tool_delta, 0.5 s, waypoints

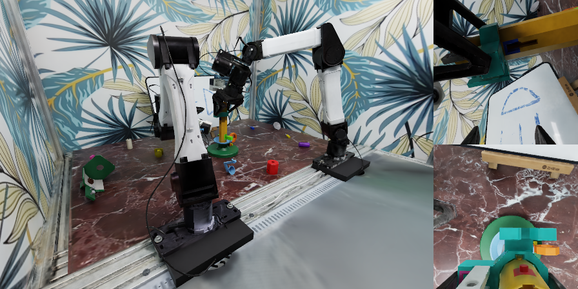R 23 162 781, -35 86 36, 71 0 70, 70. L -66 174 775, 64 -2 77, -16 97 16, 46. Camera 349, 0 36 93, 100 0 0

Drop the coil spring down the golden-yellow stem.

R496501493500499499512 L482459492506498507500
